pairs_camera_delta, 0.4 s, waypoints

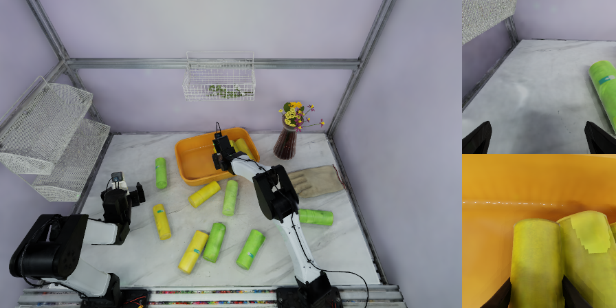R -38 17 1091, -16 -7 98, 95 -28 14, 42. L -410 130 922, -29 -46 84, 96 -15 25, 94. Camera 883, 0 -63 -77

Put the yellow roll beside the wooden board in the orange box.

R: position x=+0 y=+0 z=+0 grip=+16 | L: position x=+24 y=-25 z=-34 rotation rx=-0.4 ry=+1.5 rz=+2.0
